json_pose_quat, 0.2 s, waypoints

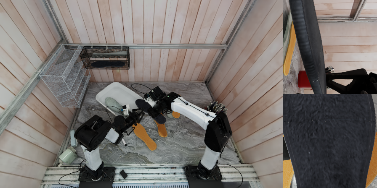R 331 -32 155, 29 25 -92, 66 -75 0, 61. L 333 39 157, 65 -76 1, -1 1 100, 55. Camera -122 49 892, 64 0 -77, -1 -100 0
{"right": {"position": [0.331, -0.032, 0.155], "rotation": [0.069, -0.917, -0.347, -0.184], "gripper": 0.061}, "left": {"position": [0.333, 0.039, 0.157], "rotation": [0.668, 0.659, 0.243, 0.247], "gripper": 0.055}}

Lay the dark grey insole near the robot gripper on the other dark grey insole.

{"right": {"gripper": 0.020}, "left": {"position": [0.347, 0.025, 0.147], "rotation": [0.655, 0.668, 0.256, 0.244]}}
